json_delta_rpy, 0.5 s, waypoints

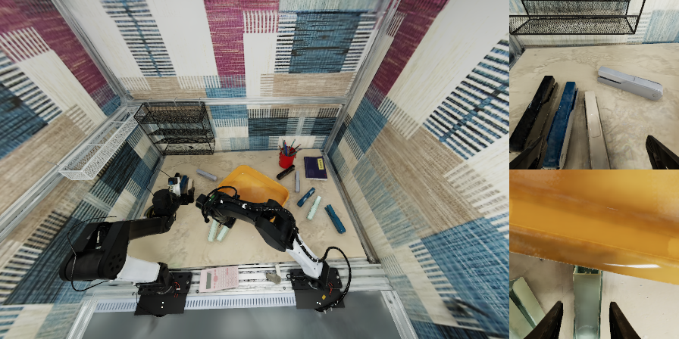R 242 63 36, 15 -9 -99, -47 -88 1, 44. L 397 308 89, 91 -3 -40, -3 -100 -1, 93. Camera -49 -65 794, 63 0 -78, -2 -100 -1

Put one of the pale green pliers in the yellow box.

{"right": {"position": {"x": 0.0, "y": 0.2, "z": 2.8}, "rotation": {"roll": 0.5, "pitch": 0.1, "yaw": 0.0}}}
